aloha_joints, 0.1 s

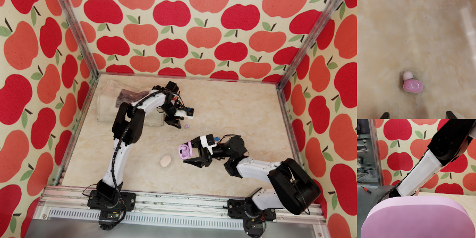R joints 39 79 22 70 -62 12, 141 0 231, -19 98 11, 98 19 -1, 58. L joints -24 134 109 -58 31 75, 396 28 38, -12 -50 -86, -98 20 2, 49. Camera -182 24 974, 54 1 -84, 6 -100 2
[-0.427, 2.336, 1.898, -1.018, 0.535, 1.301, 0.53, 0.678, 1.380, 0.379, 1.215, -1.086, 0.208, 0.63]

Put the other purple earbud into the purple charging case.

[-0.416, 2.329, 1.897, -0.998, 0.617, 1.399, 0.54, 0.678, 1.380, 0.379, 1.215, -1.086, 0.208, 0.49]
